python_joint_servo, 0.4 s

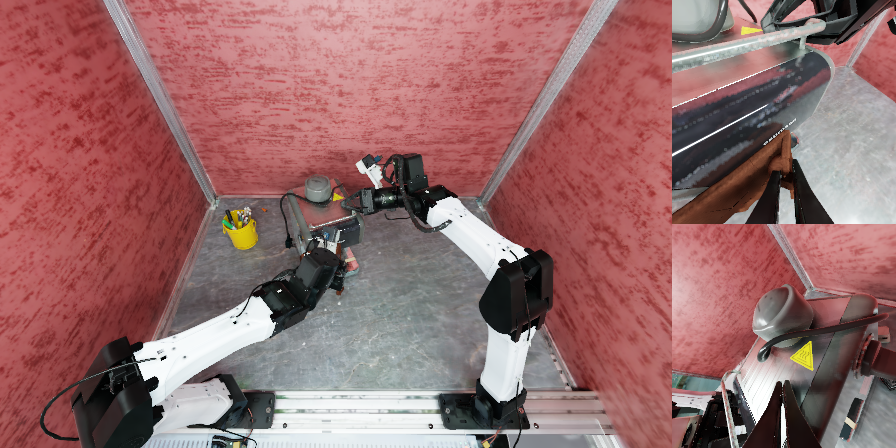R joints 23 116 106 -24 -50 14, 441 28 287, 19 91 -37, 69 -39 -60, 0. L joints -46 75 49 -6 -22 -17, 314 59 212, 81 -32 -49, -34 -94 4, 9. Camera -53 59 798, 64 0 -77, 0 -100 1
right.servo_j([0.406, 2.018, 1.858, -0.423, -0.872, 0.248])
right.gripper.move(0.000)
left.servo_j([-0.810, 1.306, 0.858, -0.102, -0.382, -0.289])
left.gripper.move(0.009)

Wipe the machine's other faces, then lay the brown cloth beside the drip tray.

right.servo_j([0.399, 2.034, 1.834, -0.467, -0.820, 0.241])
left.servo_j([-0.791, 1.297, 0.848, -0.084, -0.428, -0.280])
left.gripper.move(0.000)
